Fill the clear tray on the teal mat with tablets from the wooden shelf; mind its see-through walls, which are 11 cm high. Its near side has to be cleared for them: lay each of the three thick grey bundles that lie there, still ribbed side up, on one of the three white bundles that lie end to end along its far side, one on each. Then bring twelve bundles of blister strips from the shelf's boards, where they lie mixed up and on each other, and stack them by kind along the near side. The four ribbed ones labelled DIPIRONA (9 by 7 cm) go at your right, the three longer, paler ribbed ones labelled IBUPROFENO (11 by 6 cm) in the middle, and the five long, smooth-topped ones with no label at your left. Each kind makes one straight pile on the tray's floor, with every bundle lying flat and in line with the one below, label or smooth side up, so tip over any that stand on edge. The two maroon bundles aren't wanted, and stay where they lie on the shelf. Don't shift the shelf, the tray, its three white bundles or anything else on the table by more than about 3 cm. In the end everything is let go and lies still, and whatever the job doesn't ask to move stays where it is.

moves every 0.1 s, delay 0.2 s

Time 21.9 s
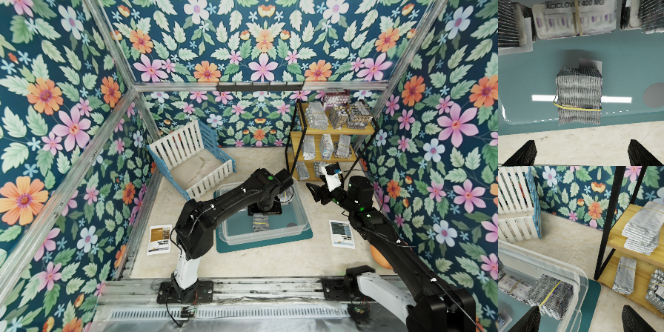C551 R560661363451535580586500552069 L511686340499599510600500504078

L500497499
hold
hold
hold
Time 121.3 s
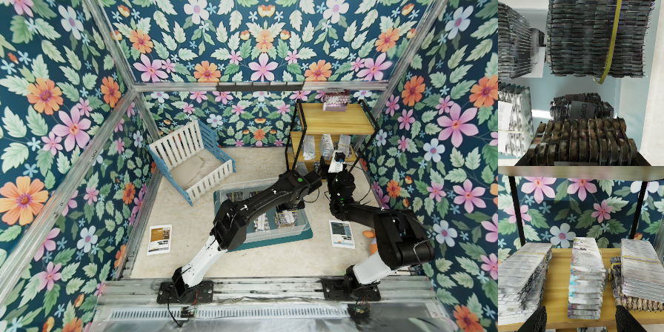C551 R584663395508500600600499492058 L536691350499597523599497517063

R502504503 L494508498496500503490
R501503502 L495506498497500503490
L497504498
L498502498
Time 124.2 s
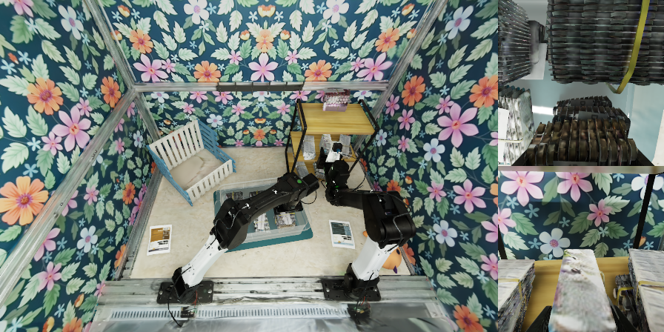C551 R587665410512498599599501488048 L534699350496598519599501516078

R500507499 L500492500
R500507499 L499492500
R501506499 L499492500
R501506499 L499493500
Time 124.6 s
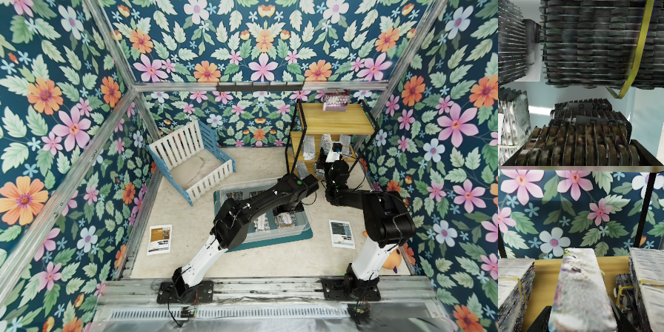C551 R587665411512499599599501488048 L534699350496598520599500516078

R501506499 L500494500
R500505499 L500497500
R500505499 L499499500
R500505499
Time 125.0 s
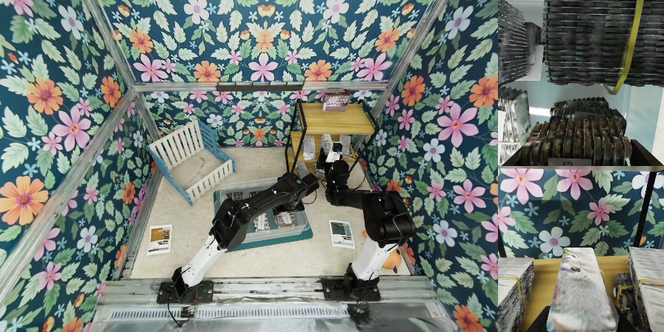C551 R587665411512499599599501488048 L535697350498598521599498516078

R500504499
R500503500
hold
hold
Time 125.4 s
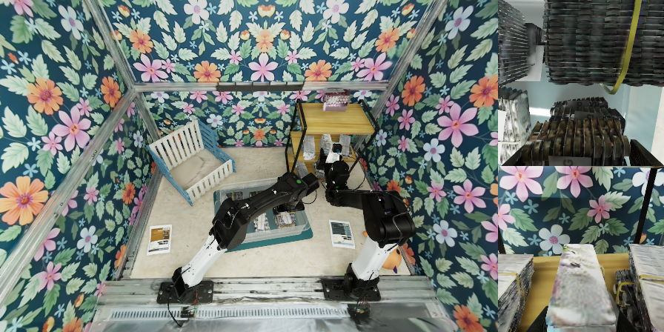C551 R587666410512500599599501488048 L535697350498598521599499516078

hold
hold
hold
R500499500500500500467 L500486499502500501500
R500499500500500500467 L501471498504501501500
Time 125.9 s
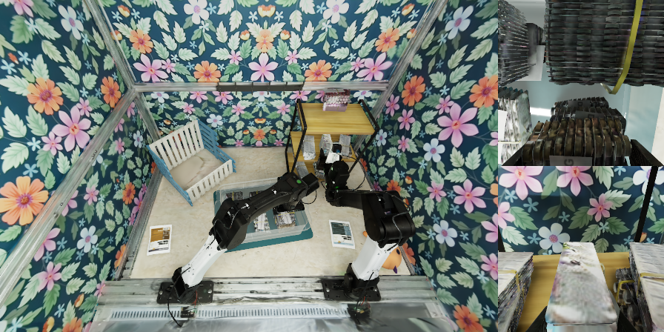C551 R587667410512500599599500488048 L534697350498598521599499516078

R500499500500500500479 L501467499505501501500
R501499500500500500481 L500475497508500503500
R501499500500500500481 L497486494509500506500
R501499500500500500481 L496488495511499507500
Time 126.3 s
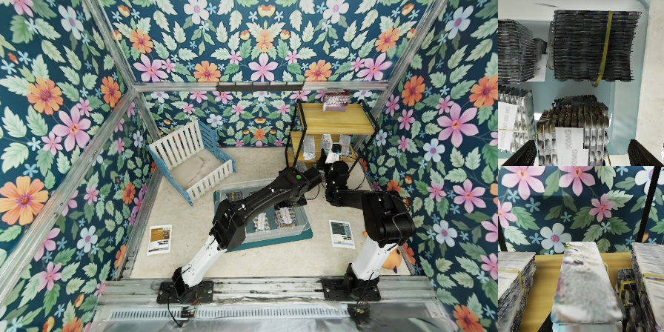C551 R586667410510500599599500490034 L535685352500596528599495516078

L497482499514499505500
L495475502516498503500
L493472504518497502500
R500491499 L490475504515496501509
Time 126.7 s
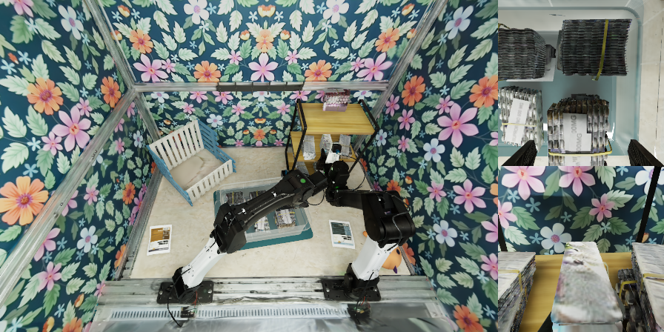C551 R586667410510500599599500490034 L534680350495592538599499515078

R500482498 L491480505513495499509
R496477489500499496490 L491485508509494498505
R491473480500497493490 L490489509506493497500
R488472468501496488490 L490492508503493496500
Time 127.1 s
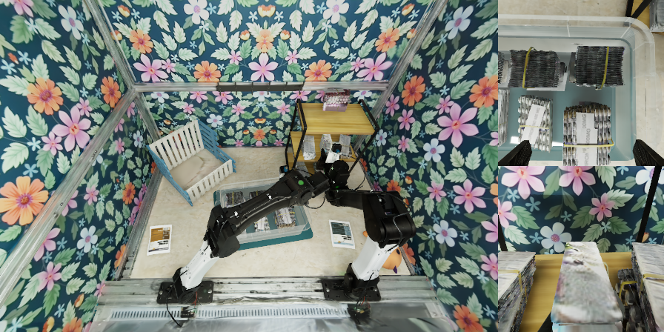C551 R587666410510502599599499490034 L530671350493587550598497518086

R486471460503494484490 L489493506501493496500
R482472456504492481490 L487494507500493495500
R480473455505491479490 L487495506499493495500
R483475468506492484490 L491500503498495496500
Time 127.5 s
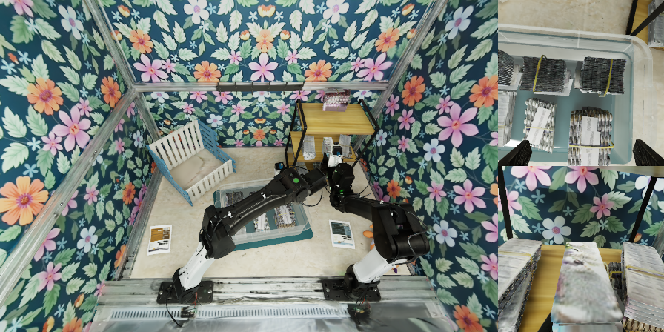C551 R585663399508506600599485493034 L527666352494585552597493523086

R481478468506492483490 L493501502497495495500
R479480466506491481490 L493503500495495495500
R481483469506492484490 L495504500495496495500
R478481468507491482490 L493502500495496494500
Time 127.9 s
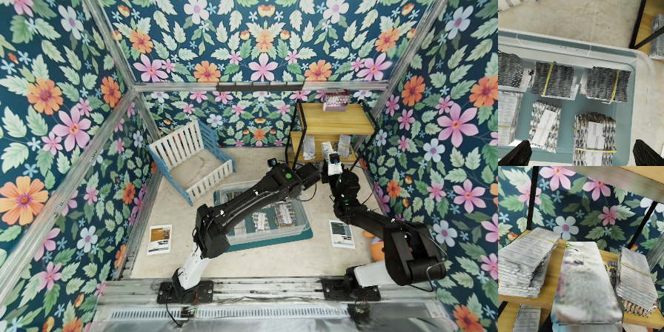C551 R582662388502506600594467500034 L522664353494586551595489529086

R476482467507491480490 L490502499494495494500
R479484473507492484490 L494503499495496495500
R474484474507492483490 L493502500495496494500
R471486474508491481490 L490503499494496494500
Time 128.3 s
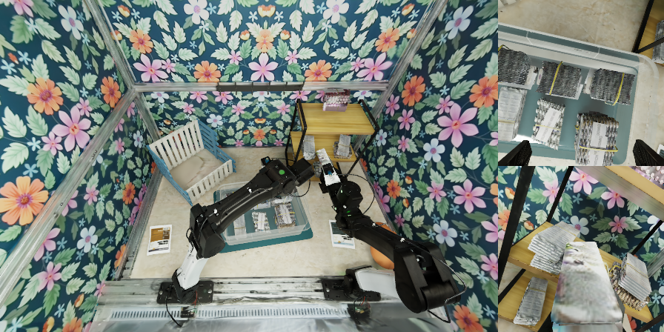C551 R576661378493505600586450508034 L518661353496587549593485533086

R476489478507493485490 L493505499495497495500
R475489479508493484490 L492501500496496494500
R472488480509494482490 L493501500495495493500
R476487483508495486490 L496503500496496494500
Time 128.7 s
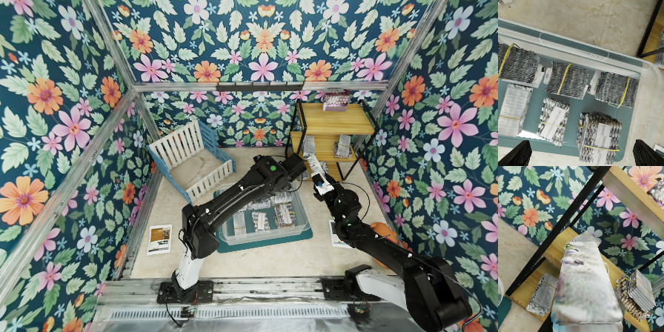C551 R568661372485505599575436515034 L513660353497589546591483538086

R473487482510494485490 L493502501496496493500
R473487482511494483490 L491502499495496493500
R478487485510496487490 L496503500496497494500
R473484485512494487490 L495501501496496493500
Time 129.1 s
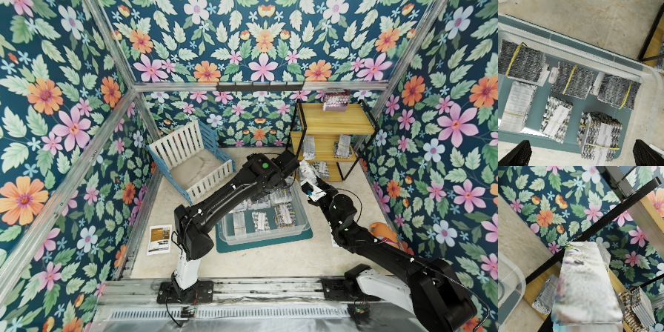C551 R558664366477507597560422520034 L509658353500590544588480542086

R471482486513494486490 L494502500496496493500
R476482488512495489490 L496504500496497494500
R472484488513494488490 L494501502496496493500
R470485488514494486490 L494500502496496492500
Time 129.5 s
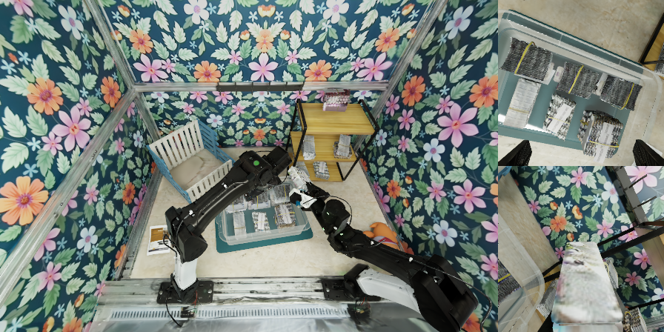C551 R548665361468508594543412522034 L504656353502591542585477546086

R475484490513496490490 L496503501497497494500
R471483489514494490490 L495502501497496494500
R470480490516494489490 L496501501497496493500
R475478491514495493490 L499503502497497494500
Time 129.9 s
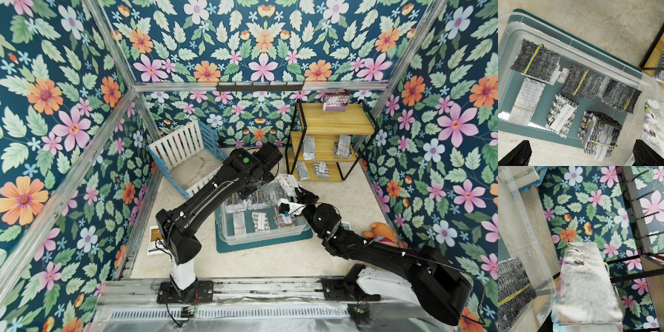C551 R539668358462509592525405520034 L500654353504591541582473550086

R470477491515494492490 L497503502496497494500
R467473491517493491490 L497502502496497494500
R457474489519491488490 L496503502496496494500
R455473489520490488490 L495503501495496495500
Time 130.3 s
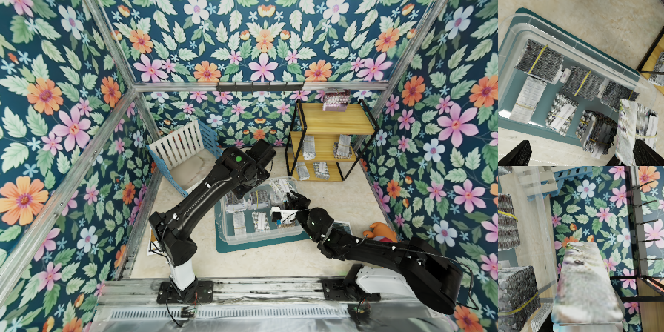C551 R530671355456511589506401515034 L497652353507591541579470554086

R469469493518494494490 L499505500495497496500
R473468494517494496490 L503507500495498497500
R475468494516494498490 L505507500495498497500
R473471494516493498490 L506506501496498497500
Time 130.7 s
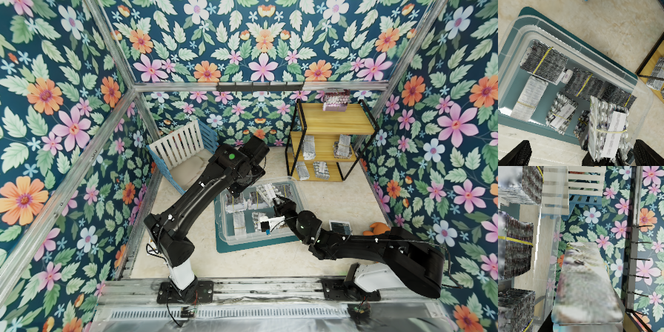C551 R520673351448511585487401504034 L494651353508592539576469558086

R477472494513494500490 L506505502496498498500
R480472494512494501490 L508509503497499498500
R480470494512494503490 L509513503497500499500
R480472495511494503490 L509517503497500500500
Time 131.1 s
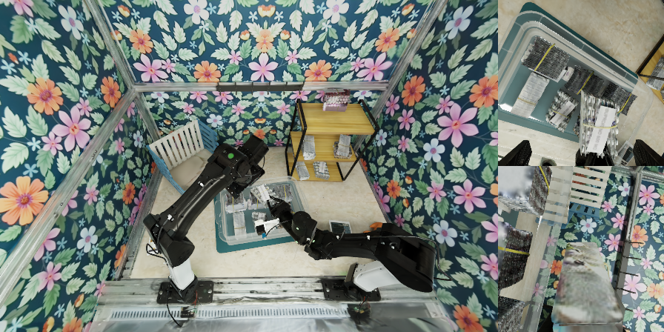C551 R514673350445510583477403496034 L494650353510592538574468559086

R481474494510495503490 L509519504
R482473494510495504490 L510517504
R482472494510495505490 L510516504
R483473495509495505490 L510515504
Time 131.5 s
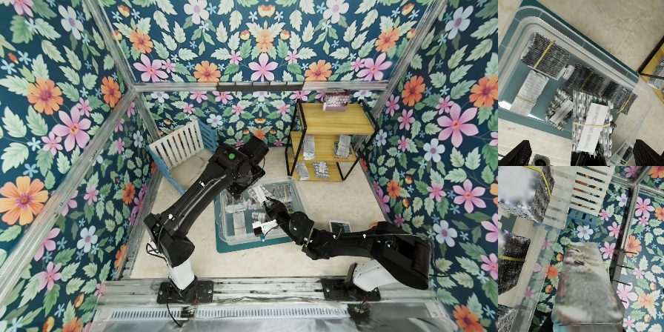C551 R511673349442510581471405490034 L495653353509593537574469560086

R485473495509495506490 L509514504
R487472496508496507490 L509512503
R489472496507497508490 L508509503
R490472497506497509490 L508509502
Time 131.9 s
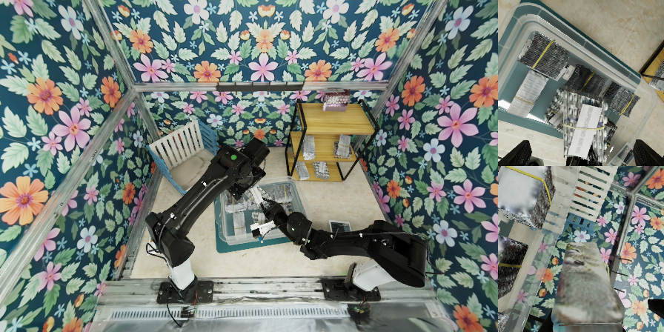C551 R509673349440509579468406487034 L495654353509593537573469561086

R491472497506498509490 L507509502
R491472497505498509490 L507509501
R492472497505498509490 L506508501
R493475498505498509490 L505507501
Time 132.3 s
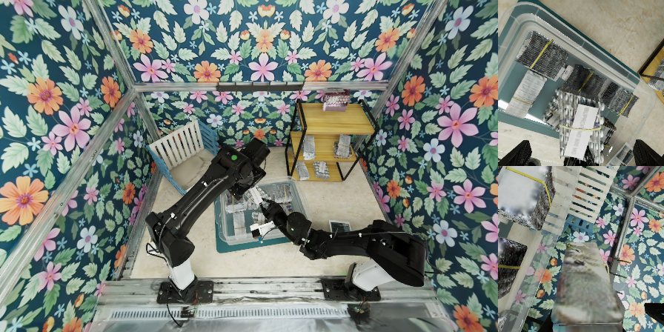C551 R508673348439509579468406485034 L496655354509592537573468561086

R497482499504499507490 L503505501
R499489499502500504490 L501503501
R499495499
R500498499
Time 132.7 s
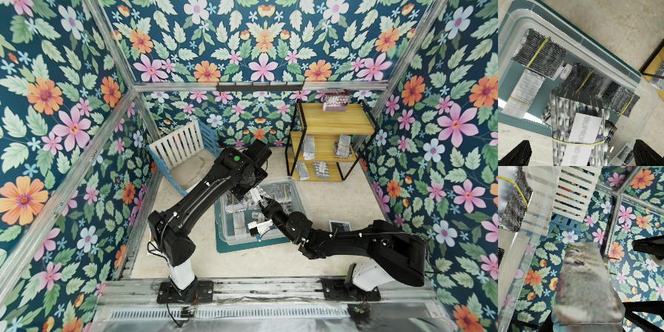C551 R506667348438501578475405481034 L497656354509593536573469560086

hold
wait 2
L503514502
L507529504
L507527503
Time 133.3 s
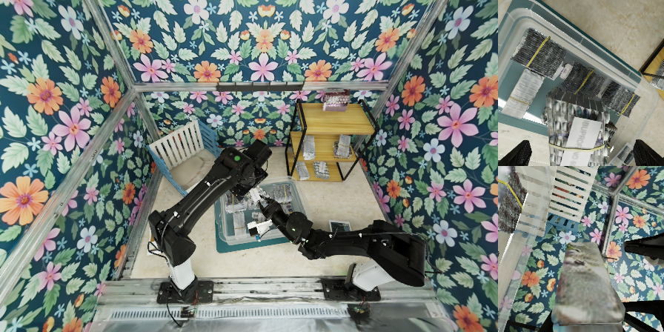C551 R506666348437501578475405481034 L497657354509593536574469560086

L509516505503501498500
L511507507505500496500
L508503505504500497500
R500502500 L504498503503500497500
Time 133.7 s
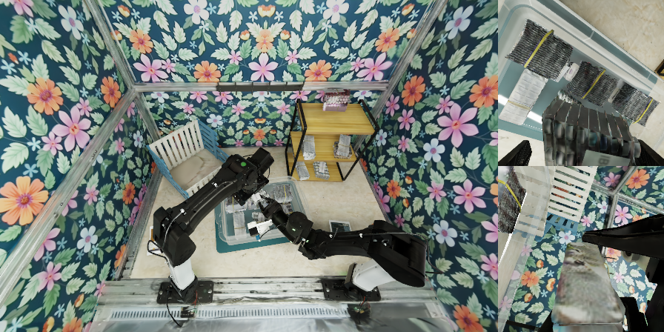C551 R506666348437500578476405480034 L499668354507594533575473561086

R500502501 L502493503503500498460
L500494501502500498460
L499494500502500499478
L499495500502500499485
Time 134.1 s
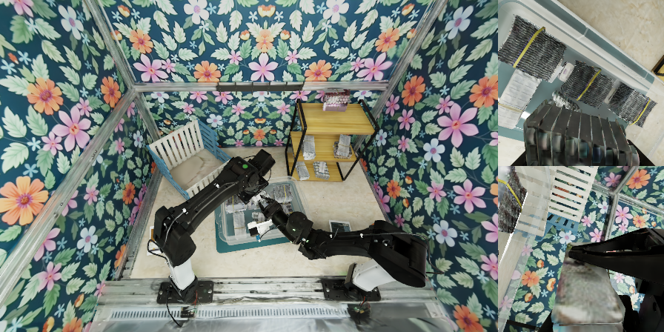C551 R506666347437501578475405481034 L500669355509593535574471560061

L498495500502500499485
L499495500502500499485
R501500501500500501520 L499494500
R501500501500500501520 L498494500
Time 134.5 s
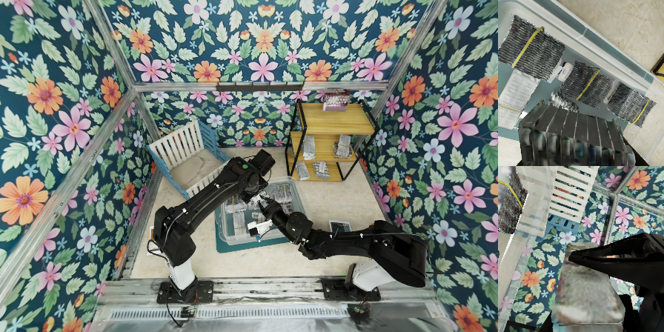C551 R506666347437501578475405481034 L500669355509593535574471560061

R501500501500500501516 L499494500
L499495500
L500498501
R500502499
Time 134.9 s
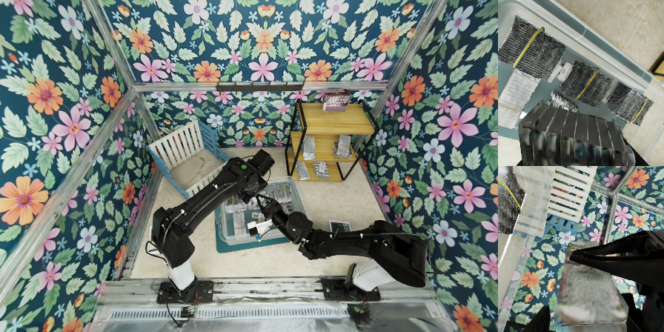C551 R505666347437500578476405481052 L500668355510593536574469560061

R509503488 L496499506
R519504477 L491499511500499501490
R520505477 L492499511
R523505480497504502500 L492499511
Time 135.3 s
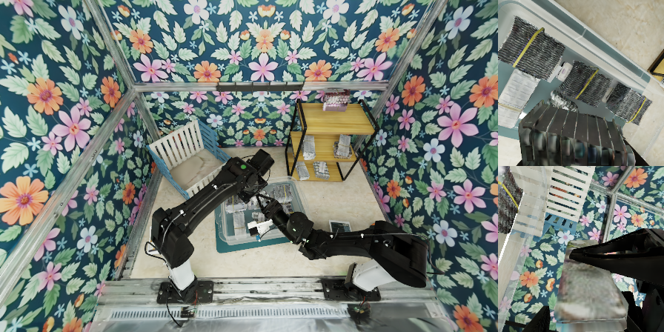C551 R508665346437499578477405480052 L500668355510593536574469560061

R526509486494509504500 L495500509499502501490
R533513490490513508500 L498502507499504501490
R536513495487516511500 L500503506498505502490
R539513504486517513522 L503506503497507502490
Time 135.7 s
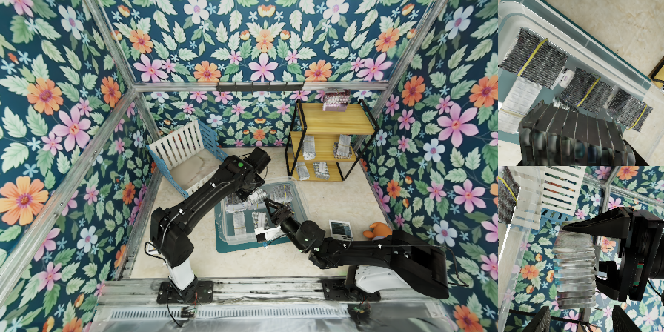C551 R515662339441495581484403483052 L497668357508593536574470560061

R540515509485517515522 L505508501496508503490
R541517513485516515512 L507511499495508503490
R540518515485515516500 L508513498495508504490
R540518517485515517500 L508515496495509504490
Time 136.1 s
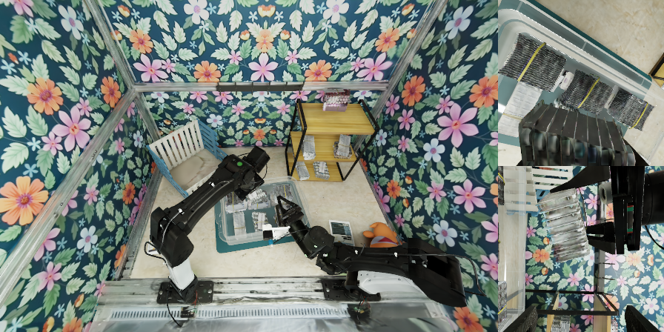C551 R526660341455494589502400495074 L497668358509593536577471556061

R539518517486513518500 L508515495495509505490
R537518518486512518500 L509516493494510505490
R536519518487511519500 L510519492493510506490
R534518519488510519500 L509520491493510506490
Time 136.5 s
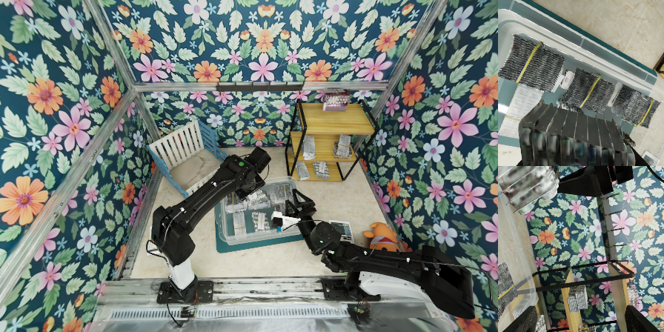C551 R538659347471495596525403503074 L498669357509594534582474551061

R533518519489510520500 L509520491494509506490
R533516519490509521500 L509519490494509506490
R531514519491508522500 L508521490494509507490
R530511520492508523500 L507524490493510508490
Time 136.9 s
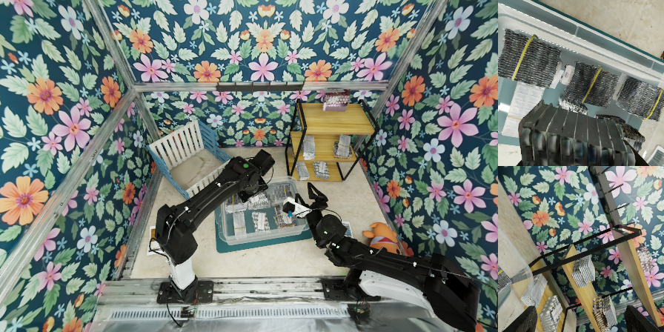C551 R551660354487498599547412504074 L501671355508594532586477545061

R528509521493508523500 L506525489493510508490
R527507522494508524500 L505525489493509508490
R526506523495508524500 L505524489494509508490
R526509523495508524500 L506524490494509508490
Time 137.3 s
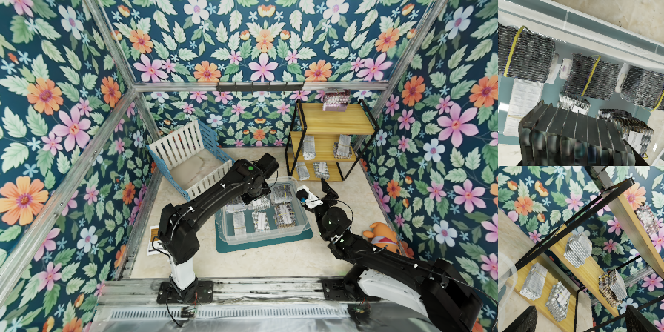C551 R563660361500499600568426499074 L503674353507595530591482538061

R526509523495508524500 L506525490494509509490
R526509524495508524500 L505525491494509509490
R526509525496508524500 L504526491495508509490
R526510525496508524500 L503526491495508509490
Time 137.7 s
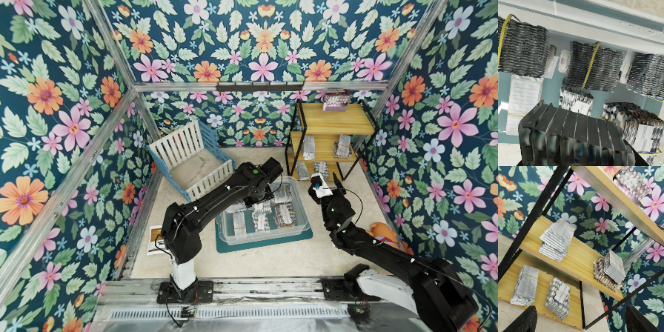C551 R574659369513501599583445490074 L506678350505596527594486531061

R526511525496509524500 L504526492496508509490
R525511525496509525500 L504527494497508508490
R524511525497510525500 L504528494497507508490
R524513526497511524500 L504529495497507508490
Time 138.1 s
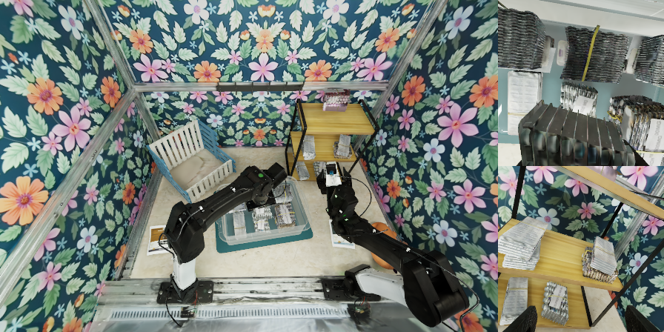C551 R584657377525505597592468478074 L507682347502597525597491525061

R524515525496511523500 L504529496497506507490
R516516517496508517500 L503525498498505506490
R514516515496507514500 L501526499498504506490
R512517515495506511500 L501526500498503505490
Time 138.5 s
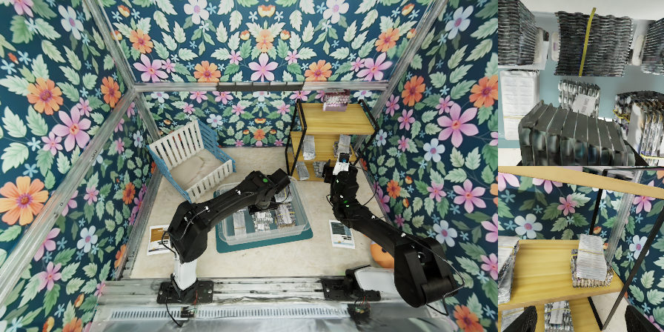C551 R592656385534510594594491467074 L509687345500597523598495520061

R513516517495506509500 L501528499498503505490
R511515512495505506500 L500524499498503505490
R507515510495502503500 L501523499498502504490
R505515509494501501500 L500522500498502504490
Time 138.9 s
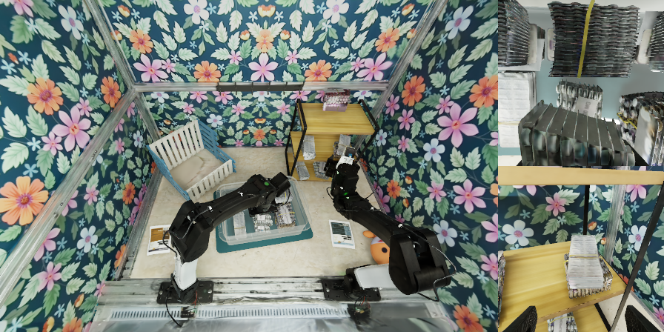C551 R595656389537513592593501462074 L509691345499597523598496518061

R505514510494500500500 L499523500498501504490
R504514511494500500500 L499524499498501505490
R503514511494499499500 L499523499498501504490
R502515511494499499500 L499523499498501504490
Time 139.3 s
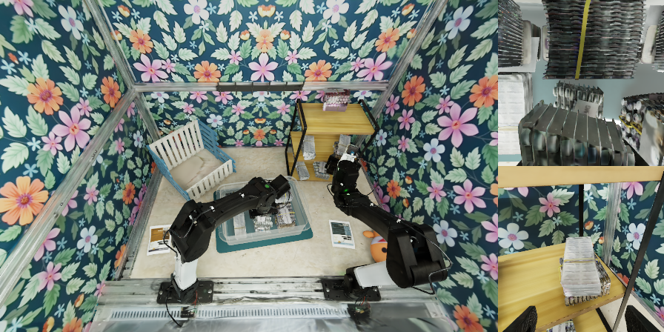C551 R597657392539513591592503460074 L509694345500597524598496517061

R502515510494498499500 L499522499497501504490
R501514507495498499500 L499519499497501504490
R500513505495499499500 L499517499497501504490
R498513504495499499500 L498515498497501504490
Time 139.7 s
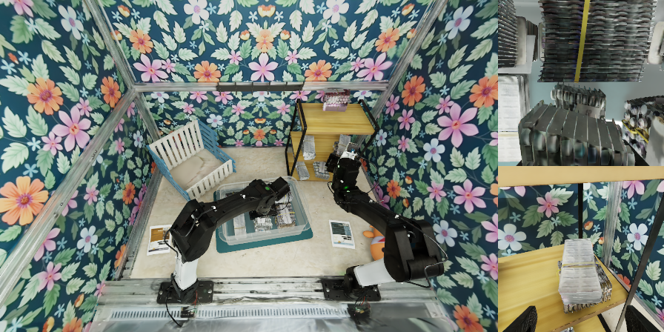C551 R598657394539514591592503460074 L510697345500597524598496517061

R498512504495499499500 L497514498497501504490
R498512503495499499500 L497515498497501505490
R499512503495499499500 L496514498497501505490
R498512502495499499500 L497512498497501504490
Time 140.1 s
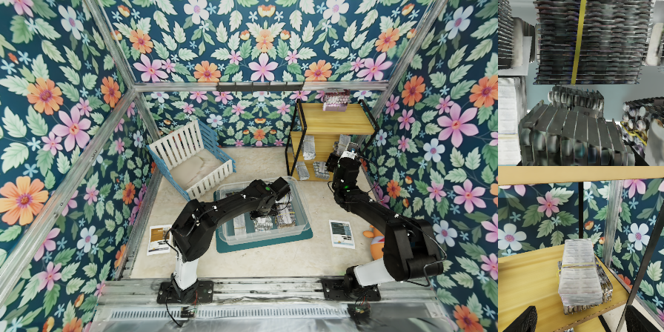C551 R598657394539514591592503460074 L510697346500597524598496517061

R499509501496499499500 L497507498498501503490
R499505500 L497502498
R500501500 L498500499
L498500498
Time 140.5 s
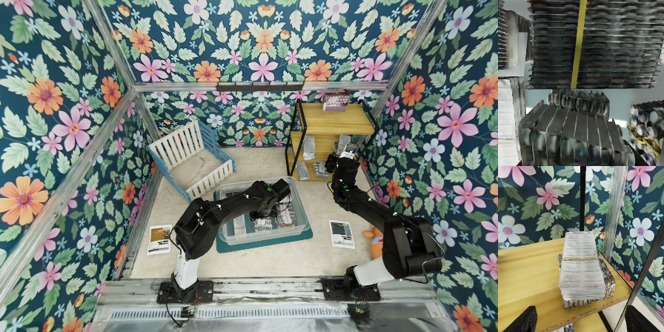C551 R598660395538518591592501461074 L510700345497597522599499516061

L498500499
hold
hold
hold
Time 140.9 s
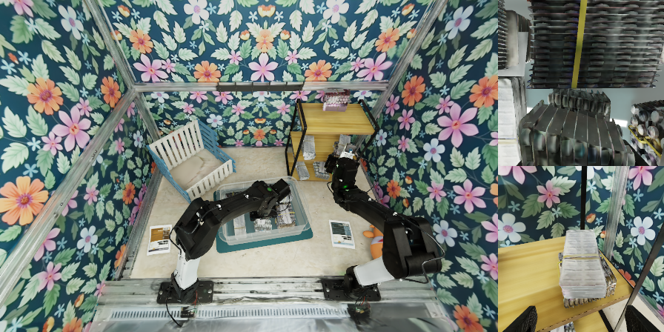C551 R598661395538518591592501461074 L509700345497598522599500516061

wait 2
R503500505501499499500 L501504501
R505500510503498499500 L501508501
R507500516503498499500 L500509500
R507498520503498500500 L500510500
